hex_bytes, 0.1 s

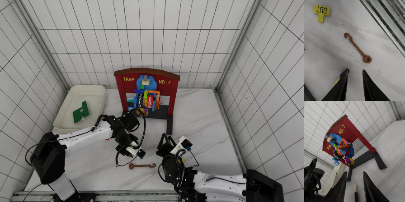R 73 687 353, -5 4 100, 70 71 1, 35. L -92 792 319, 32 93 -16, -62 8 -78, 33. Camera 880, 0 76 64, 100 0 0

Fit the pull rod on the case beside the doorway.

81180C8007E881A8059DC7FC8468357C97D2810A33
